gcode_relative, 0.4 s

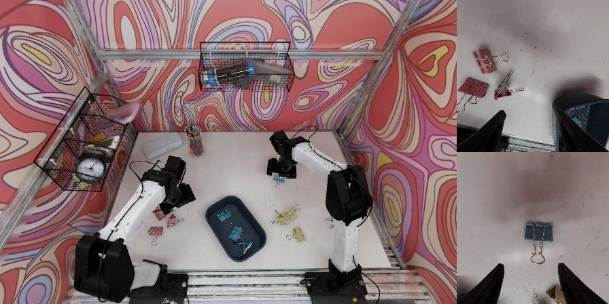R 408 -162 74, 17 0 -99, -17 -98 -2, 71. L 251 243 122, 19 -5 -98, 45 -88 13, 69. Camera -124 63 884, 64 0 -77, -1 -100 0

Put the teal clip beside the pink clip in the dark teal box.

T1 G91 G1 X8.5 Y-0.6 Z-10.9 A-0.2 B0.0 C-1.0 S71.6
T2 G91 G1 X0.3 Y0.4 Z-0.1 A0.0 B0.0 C0.0 S68.8
